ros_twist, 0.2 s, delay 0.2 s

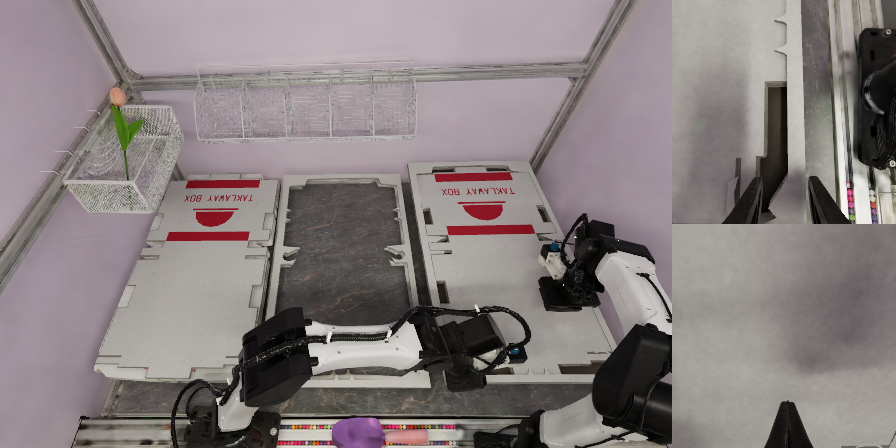R 286 -384 109, 7 0 -100, 8 -100 1, 0. L 132 -196 103, 6 -56 -83, -100 -9 -2, 36. Camera -93 46 876, 60 8 -79, 9 -100 -3

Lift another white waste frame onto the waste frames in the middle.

right_twist: {linear: {x: 0.000, y: 0.000, z: 0.000}, angular: {x: 0.00, y: 0.00, z: 0.00}}
right_gripper: {position: 0.000}
left_twist: {linear: {x: 0.000, y: -0.002, z: 0.003}, angular: {x: -0.02, y: 0.02, z: -0.01}}
left_gripper: {position: 0.035}
